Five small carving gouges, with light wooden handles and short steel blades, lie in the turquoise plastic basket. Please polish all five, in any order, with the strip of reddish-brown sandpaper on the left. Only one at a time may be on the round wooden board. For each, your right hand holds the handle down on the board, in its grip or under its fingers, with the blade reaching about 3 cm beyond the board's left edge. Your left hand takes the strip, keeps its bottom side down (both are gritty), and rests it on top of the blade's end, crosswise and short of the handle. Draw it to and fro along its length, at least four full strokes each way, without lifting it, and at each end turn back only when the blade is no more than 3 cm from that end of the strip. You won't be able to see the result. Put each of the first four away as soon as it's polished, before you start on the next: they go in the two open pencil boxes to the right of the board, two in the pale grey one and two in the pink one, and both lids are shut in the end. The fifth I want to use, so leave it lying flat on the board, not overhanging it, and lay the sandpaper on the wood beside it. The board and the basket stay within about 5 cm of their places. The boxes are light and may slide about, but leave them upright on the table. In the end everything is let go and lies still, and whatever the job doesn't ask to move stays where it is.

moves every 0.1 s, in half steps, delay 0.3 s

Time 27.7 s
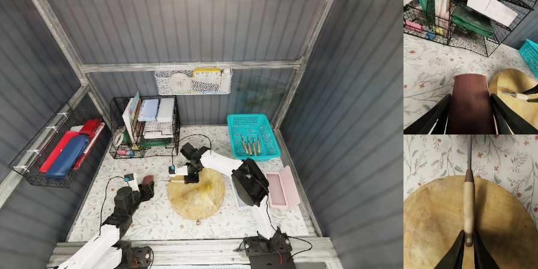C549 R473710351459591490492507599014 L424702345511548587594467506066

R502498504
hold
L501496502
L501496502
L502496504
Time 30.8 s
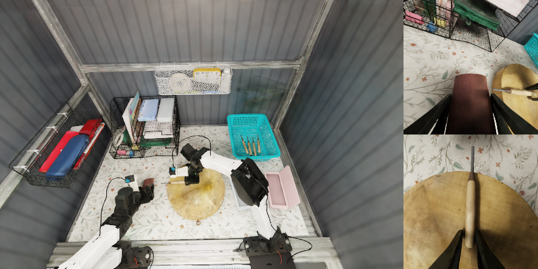C549 R474712351460591490492507599022 L423705343510553584595469508066

R493496499 L527486504503500501490
R496498500500500500479 L539486505
R496496502500500500479 L533494503503498501490
R497496504500500500487 L520500503501494502490
R496496502500500500488 L511504503501492502490
R496496502500500500488 L509502504501492502490
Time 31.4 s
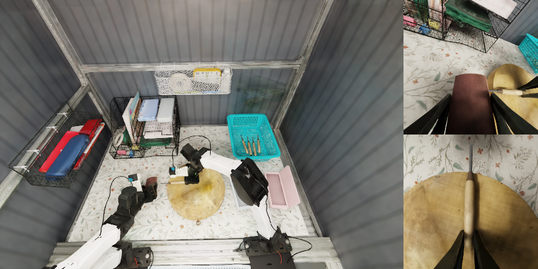C549 R474712351460591490493508599014 L429702344513551585595468504066

R497496504 L512502505501494502490
R497496504 L512500505
R499496503 L510500506
R504494503 L505502504
R506490503
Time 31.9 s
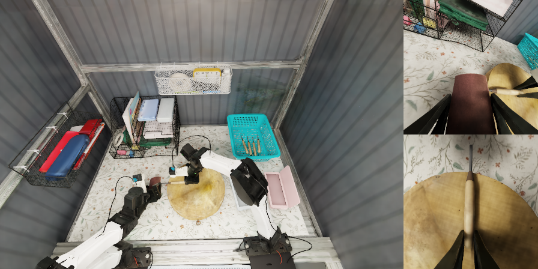C549 R474712351460591490493508599014 L433703344512551585595468505066

R506492503 L496504502
R503492501 L497504499
R503490501 L497504499
R501490502 L499504498
R501490502 L499504498
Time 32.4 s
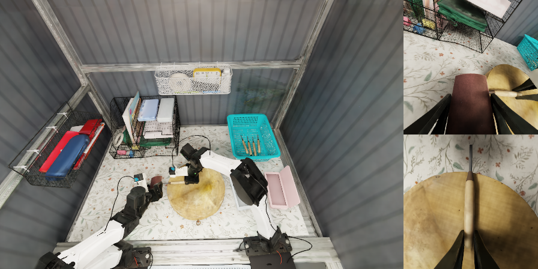C549 R474712351460591490493508599014 L434702345511550586594468506066

R501490502
R501490502
R501490502
R501492502
R501492502
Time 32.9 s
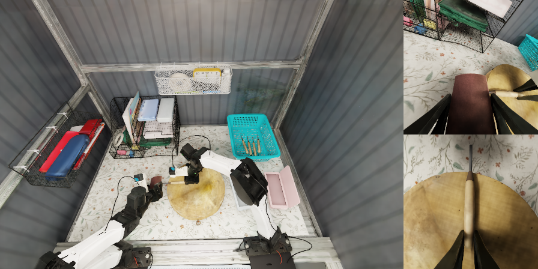C549 R474712351460591489493508599014 L434703345510550586595469507066

R501492502
R501492502
R501492502
R500492500
R500492500
R500492500
R500494500
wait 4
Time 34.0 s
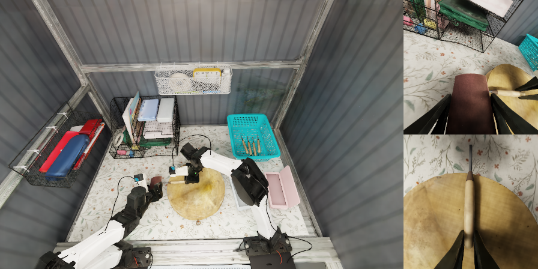C549 R474711351460591490492507599014 L434703345510551586595469507066

R500514500 L499506528499496498490
R500526500 L495510555497490499490
R499530498 L495510581501486497490
R503534496 L492508592506486495490
R502528499 L491490573512488494490
R511540494496500493490 L496500561515492494490
R521556489493500486490 L504516550513496495490
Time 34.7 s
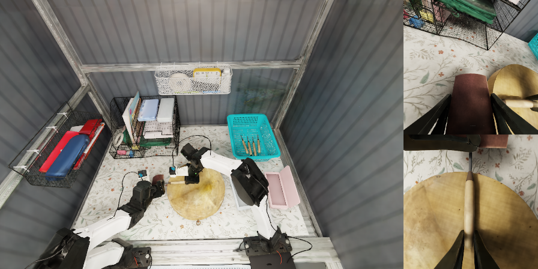C549 R474712351460591490492508599014 L434708352506557582595472512066

R537574481488502477490 L498524548507494496490
R553594472484502470490 L492514545505494497490
R550592474484502470490 L495518494497500499490
R548592475487502471490 L502524452493508499490
R548592475486502469490 L506528425489512501490
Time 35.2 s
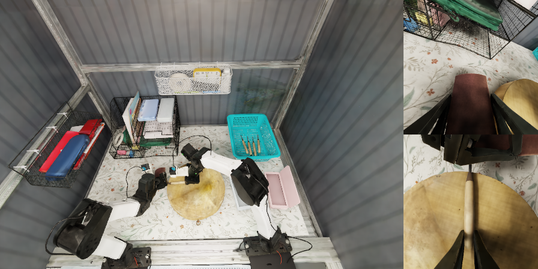C549 R474712351459591490492508599013 L435711363504553585594469515066

R548590475486502469490 L506526404489514501490
R548590475484504470490 L511528395488518502490
R548590475484504470490 L505532407486516503490
R547590473484504470490 L502538404484516504490
R548590475484504470490 L500538401485516506490
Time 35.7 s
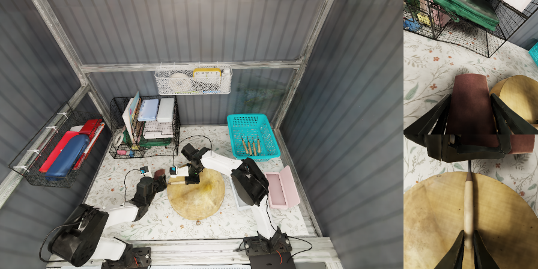C549 R474712351459591489492508599013 L435710357506551586594468512066

R548590475484504470490 L498538411485514506490
R547590473484504470490 L494530463489506506490
R548590475486504469490 L489524513493496504490
R548590475486504469490 L488522538496492505490
R548590475484504470490 L490518550496490502490
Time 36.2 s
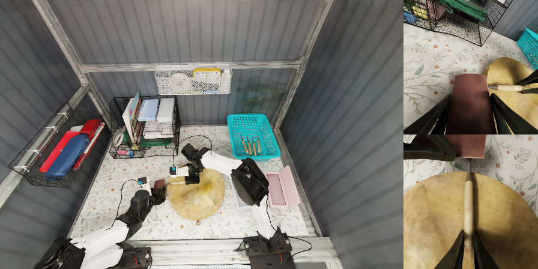C549 R474712351459590489492508599013 L437709343515551585594467503066

R547590473486502469490 L489522549495492503490
R547590473486502469490 L488522547495492503490
R548590475486502469490 L487522548494492501490
R548590475486502469490 L486522550494492501490
R548590475488502468490 L482522552494492501490
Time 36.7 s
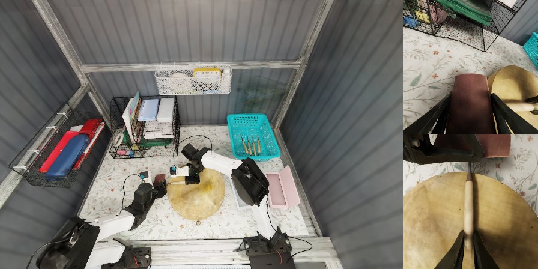C549 R474712351458590489492509599013 L437710353509551586594468509066

R548590475488502468490 L480522553496492500490
R548590475488502468490 L490524503494500501490
R548590475488502468490 L501524454491508500490
R548590475488502468490 L508524426489512501490
R548590475488502468490 L509524405489516501490
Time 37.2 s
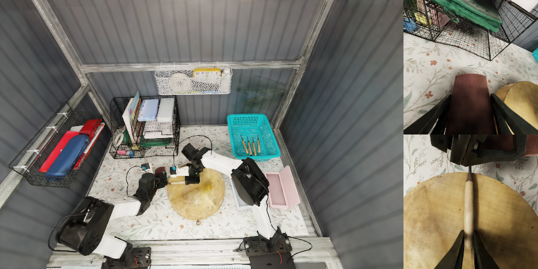C549 R474712351458590489492509599013 L435712364503553585594469516066

R548590475488502468490 L511528395488518504490
R548590475488502468490 L505532407487514505490
R548590475488502468490 L502536404485516506490
R548590475488502468490 L498536402485516506490
R548590475488502468490 L494538411485514506490
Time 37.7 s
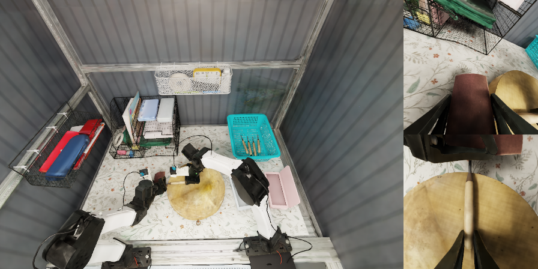C549 R474712351458590489492509599013 L436710354509551585594468510066

R548590475488502468490 L494532463489506506490
R548590475488502468490 L491524514496496505490
R548590475488502468490 L492520540497492504490
R548590475488502468490 L492516549496492502490
R548590475488502468490 L489522549495492503490
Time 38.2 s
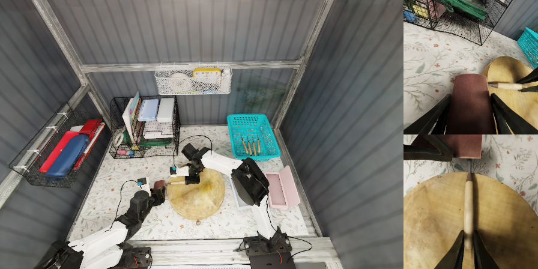C549 R474712351458590489492509599013 L437709343514551585594467504066

R548592475488500468490 L488522547494492501490
R548592475490500467490 L488522549494492501490
R548592475490500467490 L485522549494492501490
R548592475490500467490 L483524550494492501490
R549592477490502467490 L480522551494492501490
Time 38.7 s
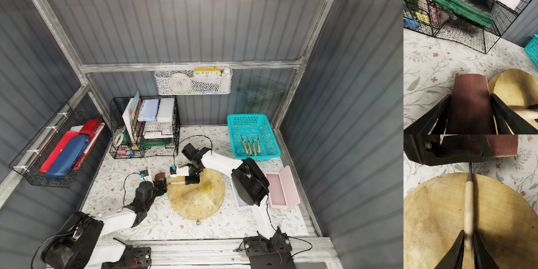C549 R474712350457590488492510599013 L436710355507551586594468511066

R549592477490502467490 L491524505492500502490
R549592477490502467490 L502524456489508501490
R549590477490502467490 L507528424488512502490
R549590477490502467490 L508528403488516502490
R549590477490502467490 L510530393488518504490
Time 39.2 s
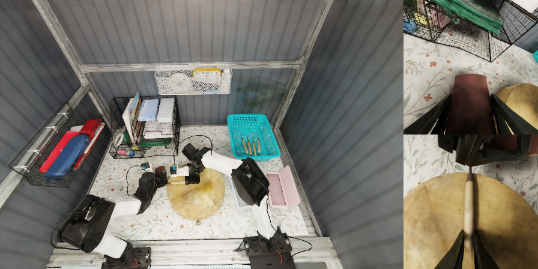C549 R474712350457590488492510599013 L435711365503552585594468516066

R548590475490502467490 L504532408487514505490
R548590475490502467490 L502534404485516506490
R548592475490502467490 L498536402485516506490
R549590477490502467490 L496538410485514506490
R549590477490502467490 L492532463489506506490
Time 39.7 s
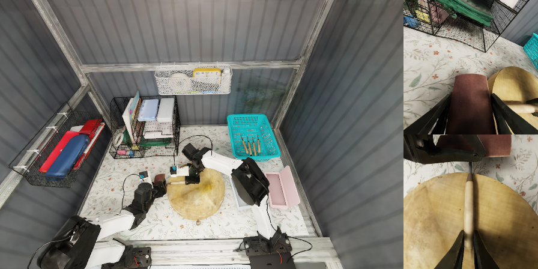C549 R474712350457590488492510599013 L436710351510551585594467509066

R549590477490502467490 L490526515494496505490
R549592477490502467490 L490520541497492504490
R548590475490502467490 L490518550497490504490
R548590475490500467490 L488524547495492503490
R549592477490500467490 L488524547495492503490
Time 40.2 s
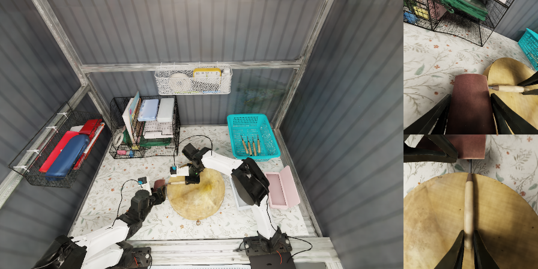C549 R474712350457590488492510599013 L437710345513551585594467505066

R549592477490500467490 L487524548494492501490
R549592477490500467490 L487524548492492502490
R548592475489500465490 L483524550492492502490
R549592477489502465490 L481524550494492501490
R549592477489502465490 L489526501491500500490
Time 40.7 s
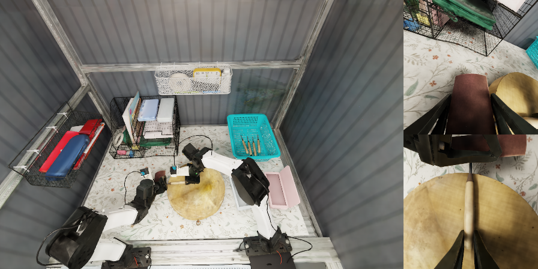C549 R474712350457589488492510599013 L436710358506550586594468512066

R549592477489502465490 L500526453489508501490
R549592477489502465490 L506526425488512502490
R549592477489502465490 L506526404488516502490
R549592477489502465490 L511528395486518503490
R549592477489502465490 L505532407487516505490
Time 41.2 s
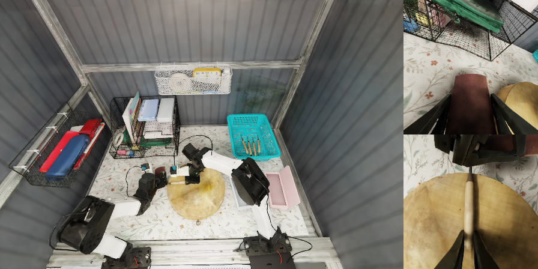C549 R474712350457589488492510599013 L434711363504552585594468515066

R549592477489502465490 L503534406487516505490
R549592477489502465490 L498536402487516505490
R549592477489502465490 L496536410485514506490
R549592477489502465490 L494530463489506506490
R548592475489502465490 L491526514494496505490
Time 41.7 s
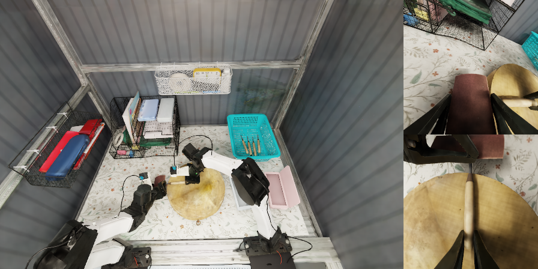C549 R474712351457589488492509599013 L437710348512551585594467507066

R549592477489502465490 L490522541497492504490
R549592477489502465490 L491518552497492504490
R550592478489502465490 L488524547495492503490
R549592477489502465490 L490522546495492503490
R549592477490502464490 L487522548495492503490
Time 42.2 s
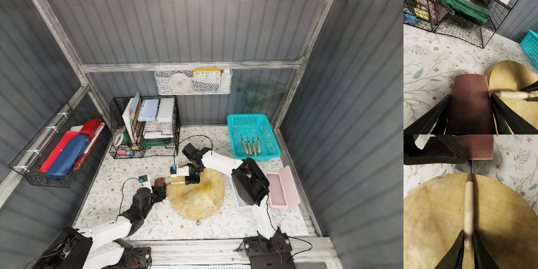C549 R474712350457589488492510599013 L437710348511551585594468507066

R549592477491500466490 L485524549492492502490
R550592478491500466490 L481524550492492502490
R551592480490502464490 L481524550494492501490
R550592478490502464490 L490524503492500502490
R550592478490502464490 L501524454489508501490
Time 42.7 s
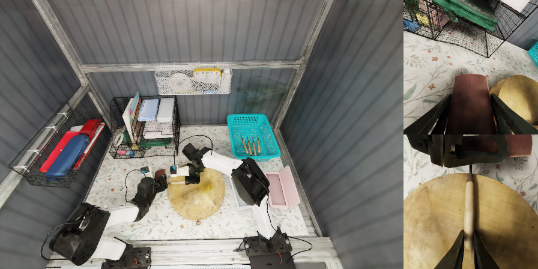C549 R474711350457589488492510599013 L436711360505551586594468514066

R550592478490502464490 L506524425488512502490
R550592478490502464490 L506524404488516502490
R551592480490502464490 L511528395488518502490
R551592480490502464490 L506530409488516504490
R551592480490502464490 L503532410487516505490
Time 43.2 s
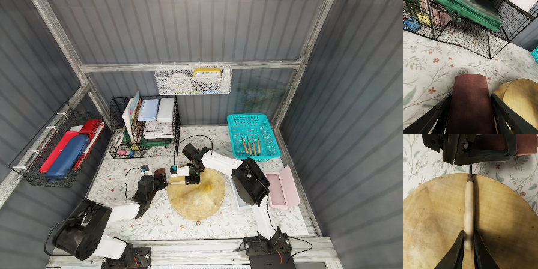C549 R474711350457589488492510599013 L435711360505552585594468514066

R550592478489502465490 L498534415487514505490
R550592478489502465490 L495534412487514505490
R550592478489502465490 L494536433488512506490
R549592477489502465490 L490524460489506506490
R549592477489502465490 L489516479492500506490
